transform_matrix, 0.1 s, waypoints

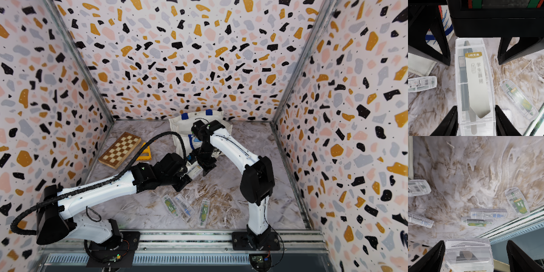R 265 -55 174, -17 25 -95, -75 -66 -4, 73. L 215 -1 187, 43 -47 -77, -75 -66 -2, 41. Camera -148 -63 884, 65 -1 -76, 0 -100 2
right matrix: 0.638 -0.752 -0.168 0.265 -0.711 -0.658 0.247 -0.055 -0.296 -0.038 -0.954 0.174; gripper: 0.073
left matrix: 0.497 -0.752 0.434 0.215 -0.590 -0.659 -0.467 -0.001 0.637 -0.024 -0.771 0.187; gripper: 0.041

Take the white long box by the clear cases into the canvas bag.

right matrix: 0.638 -0.752 -0.165 0.266 -0.717 -0.658 0.229 -0.058 -0.281 -0.028 -0.959 0.172; gripper: 0.072
left matrix: 0.494 -0.752 0.436 0.215 -0.594 -0.659 -0.462 -0.001 0.634 -0.031 -0.772 0.186; gripper: 0.034
